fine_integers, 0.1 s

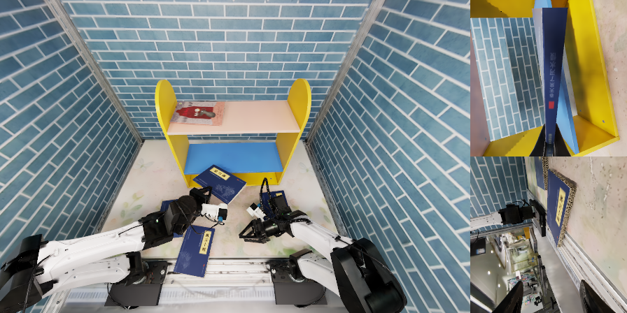R 106 -105 104, -22 91 -34, 0 -35 -94, 57. L 253 36 221, 85 -41 -34, -28 19 -94, 5. Camera -57 -58 801, 64 -1 -77, -1 -100 1
10584,-10453,10415,-19186,-1520,2156,5686,25337,3616,22144,-11045,18459,-12657,544

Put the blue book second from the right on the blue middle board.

11879,-6155,10474,-18497,-2053,1912,6804,30002,4941,24080,-12370,16847,-12056,0
